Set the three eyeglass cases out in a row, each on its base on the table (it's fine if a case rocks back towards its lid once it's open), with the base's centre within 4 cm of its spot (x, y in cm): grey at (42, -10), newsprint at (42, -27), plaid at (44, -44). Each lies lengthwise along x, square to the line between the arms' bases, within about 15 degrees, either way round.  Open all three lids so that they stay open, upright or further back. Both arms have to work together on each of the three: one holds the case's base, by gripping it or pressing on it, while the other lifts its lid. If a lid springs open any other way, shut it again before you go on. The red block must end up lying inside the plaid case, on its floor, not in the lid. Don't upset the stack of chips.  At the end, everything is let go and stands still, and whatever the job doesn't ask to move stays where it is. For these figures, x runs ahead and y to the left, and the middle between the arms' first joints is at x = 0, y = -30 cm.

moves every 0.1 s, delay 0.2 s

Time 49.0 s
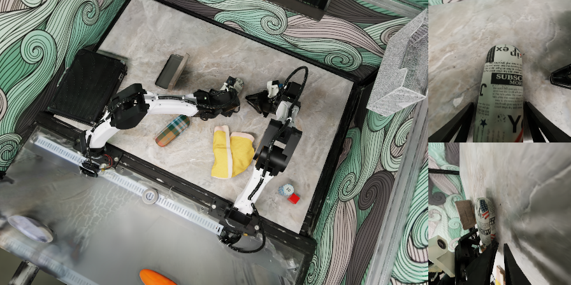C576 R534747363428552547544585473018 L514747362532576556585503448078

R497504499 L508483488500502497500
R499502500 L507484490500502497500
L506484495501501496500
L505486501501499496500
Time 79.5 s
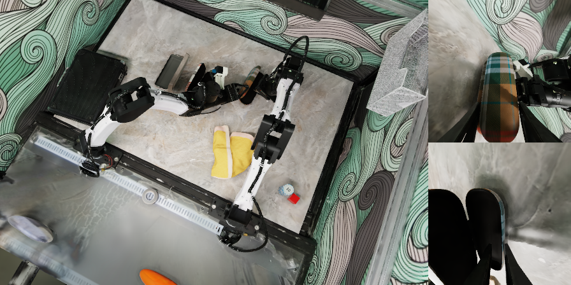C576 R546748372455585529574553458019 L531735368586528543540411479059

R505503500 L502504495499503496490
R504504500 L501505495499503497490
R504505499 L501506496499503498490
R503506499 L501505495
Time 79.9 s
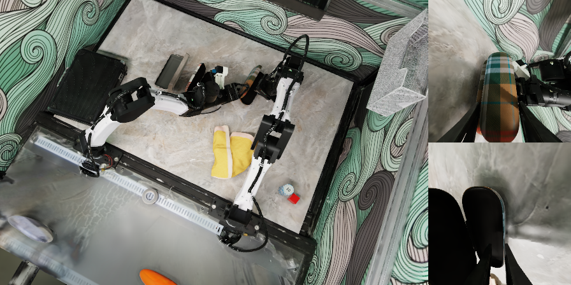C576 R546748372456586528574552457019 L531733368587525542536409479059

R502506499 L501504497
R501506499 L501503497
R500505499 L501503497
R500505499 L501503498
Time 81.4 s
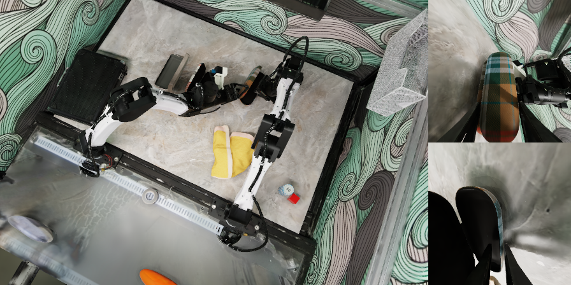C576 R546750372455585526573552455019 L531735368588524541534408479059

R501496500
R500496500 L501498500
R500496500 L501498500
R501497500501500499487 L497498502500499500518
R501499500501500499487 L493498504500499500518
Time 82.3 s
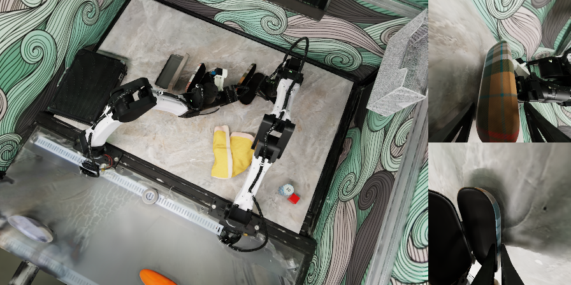C576 R547751371456586527573552455008 L530737366589525539535409479075

R507498499495500491500 L465475498501497500500
R507497499493499487500 L461467484501497498500
R501498496492498484500 L462451469502497497500
R492505490489497483500 L468435463503496494500
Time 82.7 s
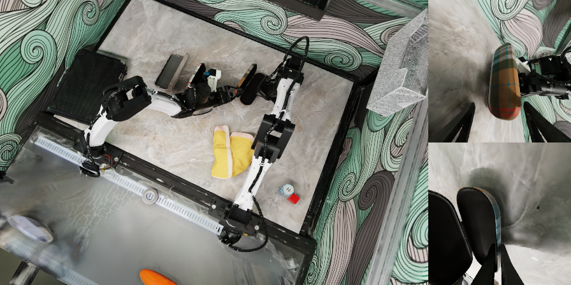C576 R549750370460588525575547454008 L522737364588529537538410480075

R479511480488495485500 L476427465504495492500
R474507474490493487500 L478432472503494493500
R476501473494493491500 L478454483501492496500
R479498478498493494505 L477473489499492499500
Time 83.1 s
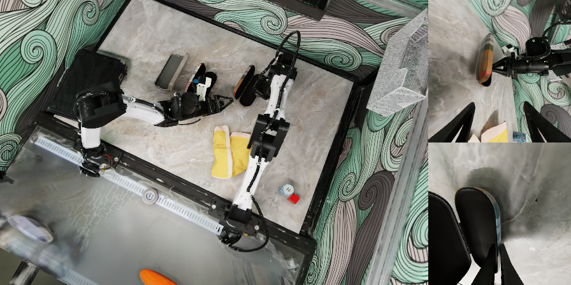C576 R546750368473595516583532453007 L513722348590526534535409477075

R486500487501495496500 L481488500499492500500
R491502494502496497500 L485493507499492500500
R495501501503496498500 L490491512500493498500
R497501504502497498500 L491488512500493497500
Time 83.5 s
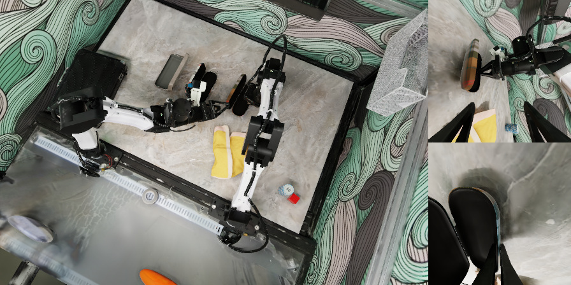C576 R539750358476597509586525456006 L509716341590526535535409476075

R497500503502497498500 L492487511500494497500
R497500503502497499500 L493486511500494496500
R497500503501497499500 L494487510500495497500
R497500503501497499500 L496490507500497497500
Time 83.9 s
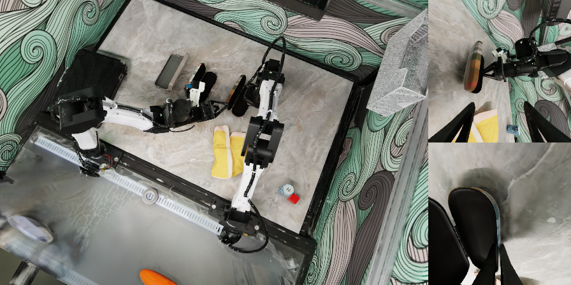C576 R539750358477597510586525457006 L508716342589526537536410477075

R497500503501497499500 L498495504
R497500503 L499499503
R498500502 L500499502
R498500502
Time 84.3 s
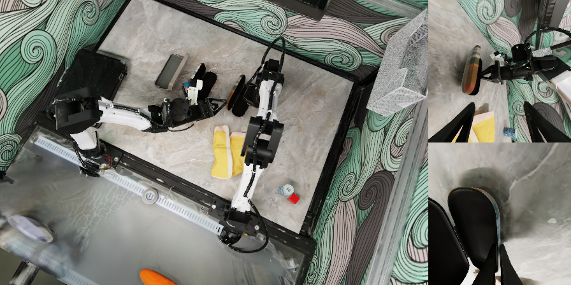C576 R539750358478597510587525458006 L507713343588524540535409478075

hold
R502500501
R503500501
R503500501
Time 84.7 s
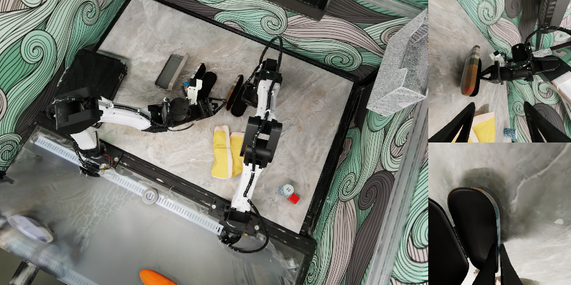C576 R538750359478597510588525460006 L507713343588524540535409479075

R503500501
hold
hold
R500502499
R500502499
R500502499
R500502499
hold
R500502499
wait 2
R501499499499500500540
R501497499499500500540
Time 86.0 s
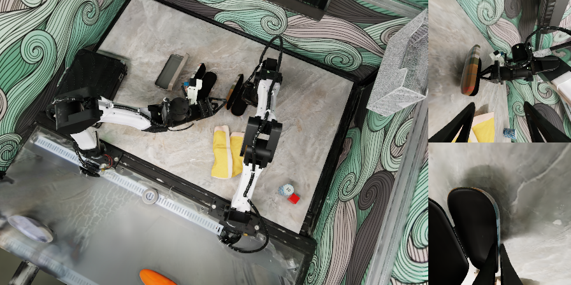C576 R538750359478597511588525460006 L507713343588524540534409478075

R502491498499500500539
R503489495499500500516
R505481492498500500509
R507473490
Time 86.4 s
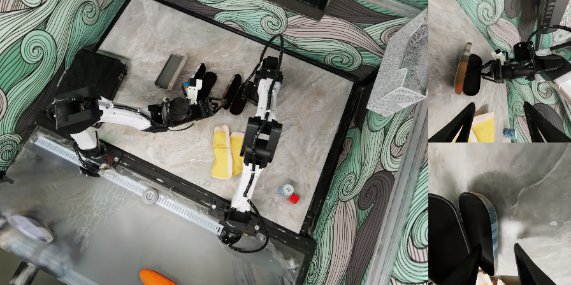C576 R538748361478597513588525461056 L507713343588524540534409478075

R508463491
R508459489
R513460465497511500500
R520462441495523500500
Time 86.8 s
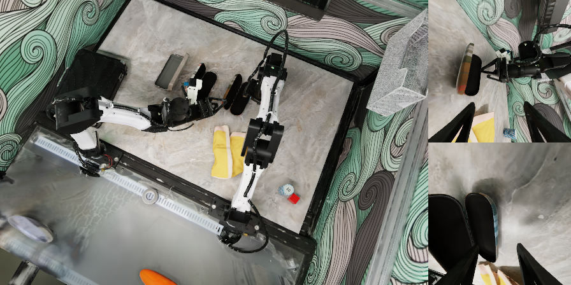C576 R540742360478597512588525460060 L507713343588524540534409478075

R525464423493534500500
R530465424494540498500
R531474427494542497500
R530482425492543498500
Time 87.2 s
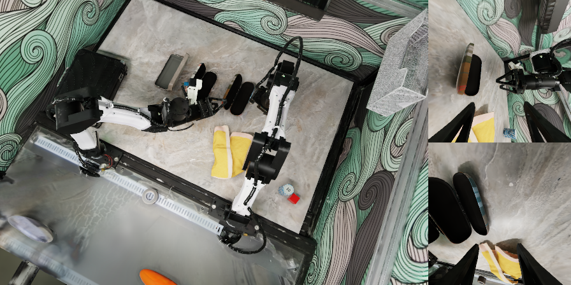C576 R546730343479597512577524441060 L507713343588524540534409478075

R530490423491544498500
R531494421490544498500
R530496420490544498500
R529497418490544498500
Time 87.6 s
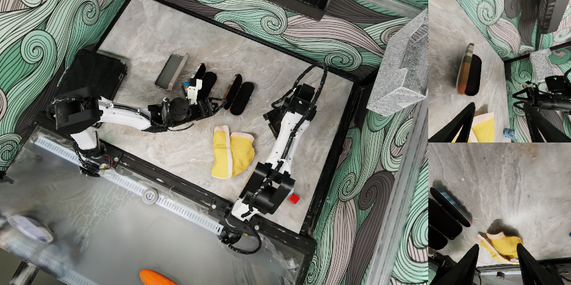C576 R555723320485598516546521413060 L507713343588524540534409478075

R527497416489543498500
R526497415488543499500
R524499415488542500500
R522501415488541501500
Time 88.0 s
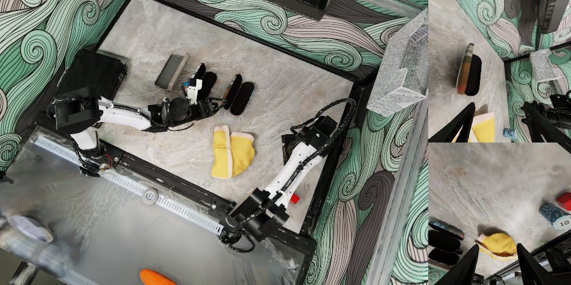C576 R566720296493599515502516401060 L507713343588524540534409478075

R517510421488537502500
R514517429489533502500
R508525443490526502500
R507527454491521501500
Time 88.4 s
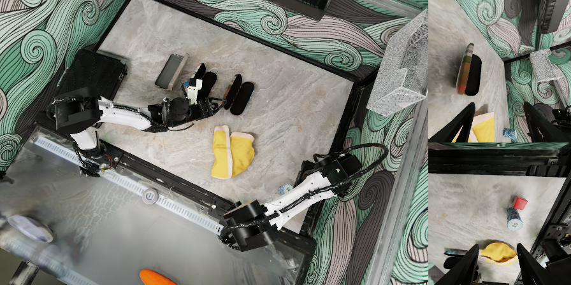C576 R575719272499599511459509409060 L507713343588524540534409478075

R506523468493514499500
R506518476494511499500
R504512485495506499500
R501509489495504500500
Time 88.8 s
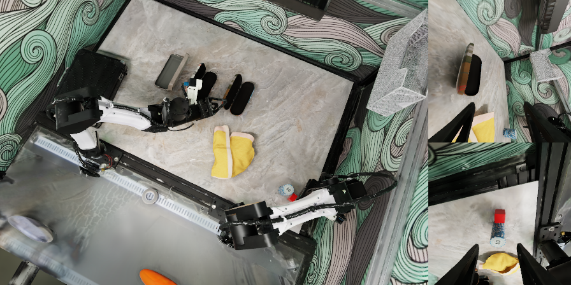C576 R578726259498600506441504420060 L507713343588524540534409478075

R498508492495502501500
R496508492495502502500
R495508492495502502500
R495508492495502502500
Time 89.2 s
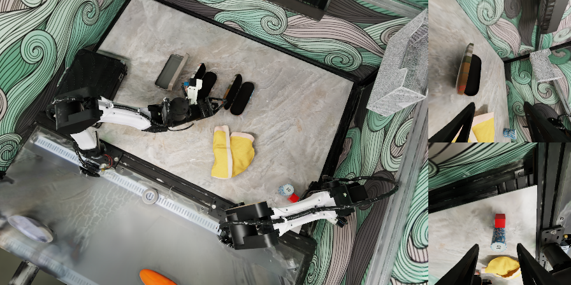C576 R579727258501600506438505421060 L507713343588524540534409478075

R496507493496501502500
R497504495
R499502497
hold
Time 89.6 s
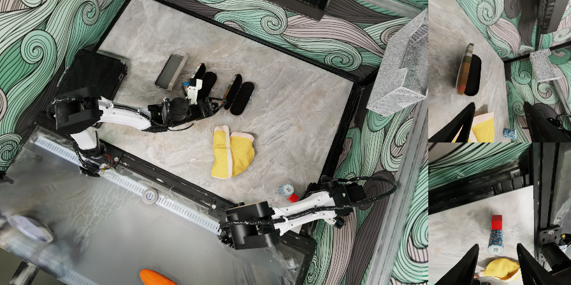C576 R578728257499600502437501422060 L507713343588524540534409478075

hold
hold
hold
R500503504503500502500
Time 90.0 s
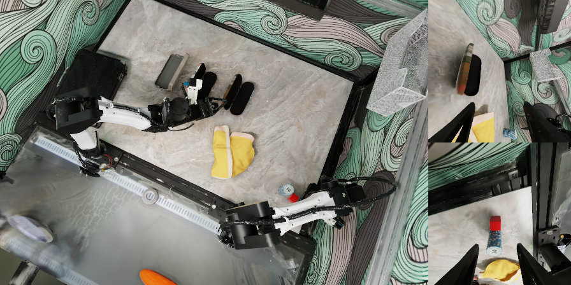C576 R578728256499600501437500422060 L507713343588524540534409478075

R501506508505499505500
R501514508504499504500
R501520508504499503500
R501523506504499500500
R502525506503499499500
R504526506503499499500
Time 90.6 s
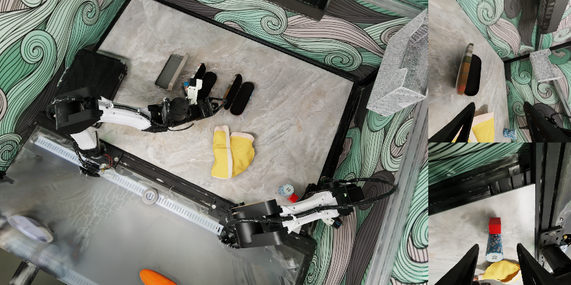C576 R578733256494600502437498423060 L507713343588524540534409478075

R505526506503499498500
R506524506503499498500
R506521506503499497500
R507515506503499497500
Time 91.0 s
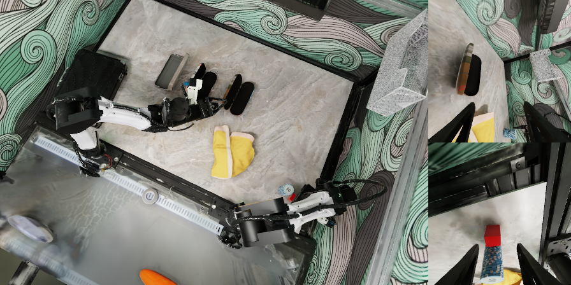C576 R577742256493600502437497423060 L507713343588524540534409478075

R506511505503499498500
R505506505503499498500
R503503505503499499500
R501501504503499500500
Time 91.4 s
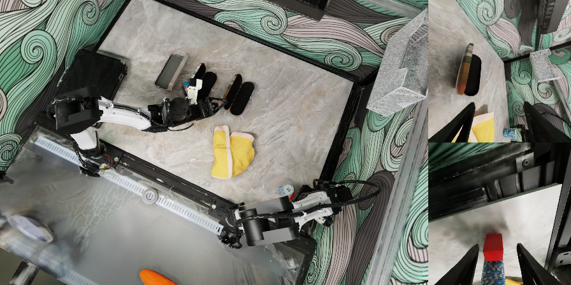C576 R578747257494600503436498423060 L507713343588524540534409478075

R501500504503499500500
R500500504
R500500504
R499499504
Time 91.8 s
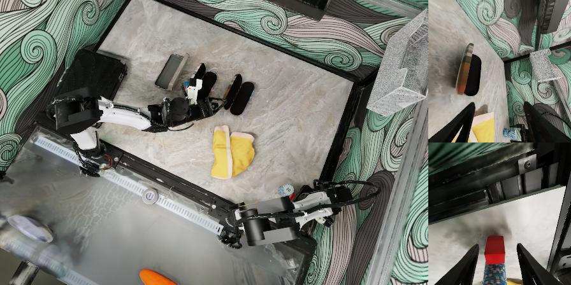C576 R578748257495600503436500423060 L507713343588524540534409478075

R499500503
hold
hold
hold
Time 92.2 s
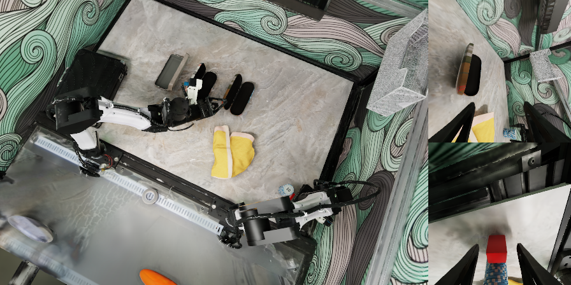C576 R578748258495600505437501423060 L507713343588524540534409478075

hold
R500500500499499500460
R500500500499499500460
R500500499499500500477
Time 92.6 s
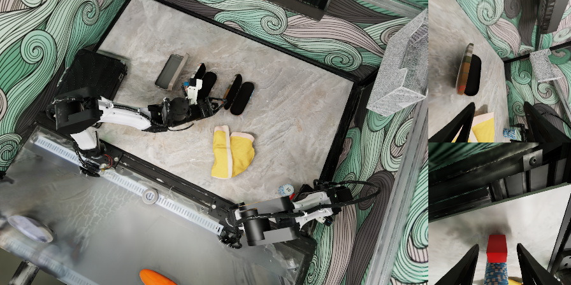C576 R578748258495600506437501422051 L507713343588524540534409478075

R499500498499500500491
R499500499499500500491
R499500499499500500491
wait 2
R497498493
R495495487
R494494484
R493492483
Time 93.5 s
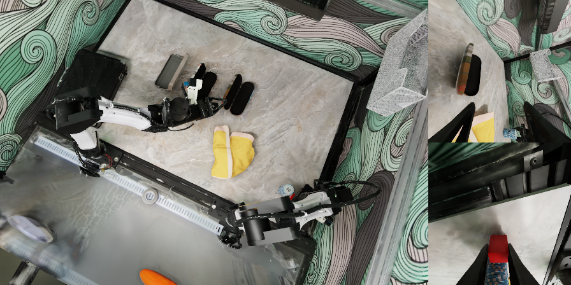C576 R578748258495600506437501422029 L507713343588524540534409478075

R495483489
R497474495
R499460498
R502449499
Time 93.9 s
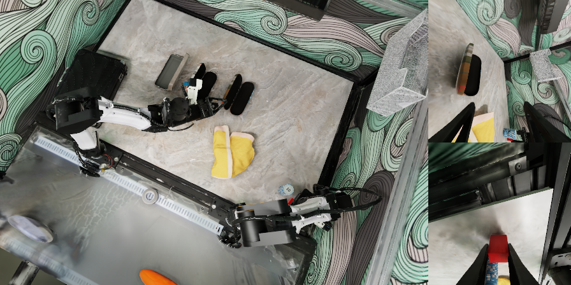C576 R576747253494600505437500422029 L507713343588524540534409478075

R502442498
R497442498
R490445505
R485447512500499502490
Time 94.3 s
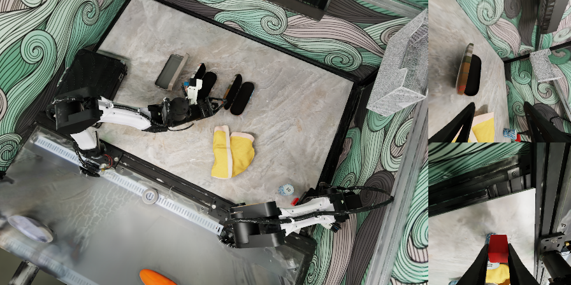C576 R578733254497600505437502422029 L507713343588524540534409478075

R476458534500498502490
R468469553500498502490
R464479565501499502490
R465484567501502501490
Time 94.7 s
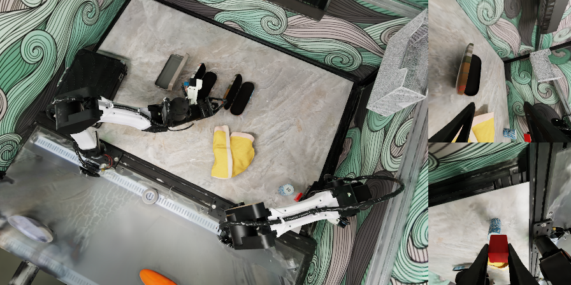C576 R575720260496600504442501419029 L507713343588524540534409478075

R470489568502505500490
R471496570502505500490
R472502571502506501490
R474504573503506500490
